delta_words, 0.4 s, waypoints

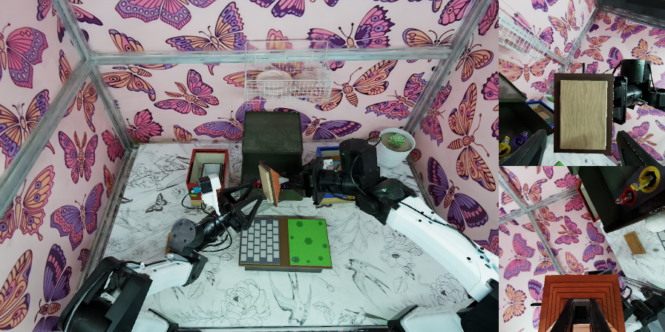R 86 587 443, -85 37 37, 17 87 -46, 16. L 1 602 408, 78 -35 52, 32 -50 -81, 67. Camera 906, -1 77 64, 100 1 0

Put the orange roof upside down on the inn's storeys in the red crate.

R down 1 tipaway 0 close 6 L right 24 up 13 away 16 tipaway 0 open 1
